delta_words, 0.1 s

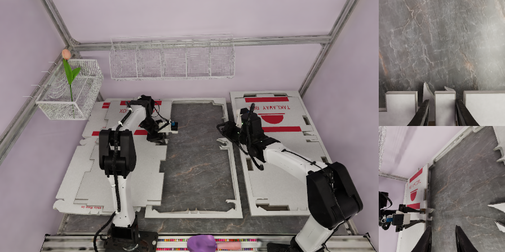R 117 709 525, -57 48 67, 63 77 -1, 30. L -152 805 537, 37 93 -1, -3 0 -100, 36. Camera 876, -3 79 61, 100 3 0

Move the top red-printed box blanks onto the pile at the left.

R right 0 tipaway 0 close 1 L left 6 up 4 away 1 tipaway 0 close 36
